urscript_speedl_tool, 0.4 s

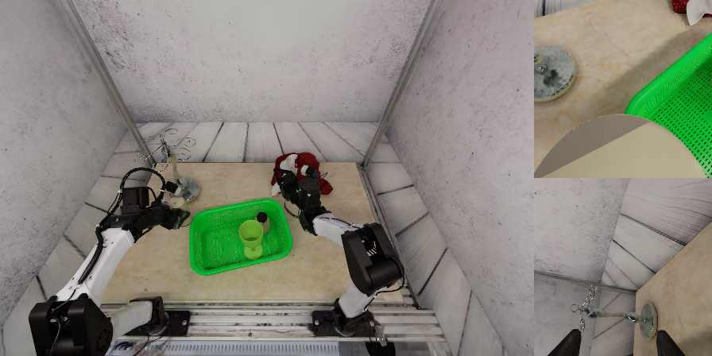R 42 648 591, -53 7 84, 25 96 8, 61. L -323 699 463, 35 68 64, 89 -4 -45, 61. Camera 888, 0 75 67, 100 1 0

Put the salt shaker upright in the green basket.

speedl(in_tool([0.000, 0.000, 0.000, 0.00, 0.00, 0.00]), a=5) # right
rq_move(94) # right
speedl(in_tool([0.021, 0.115, 0.044, -0.16, 0.02, 0.18]), a=5) # left
rq_move(107) # left
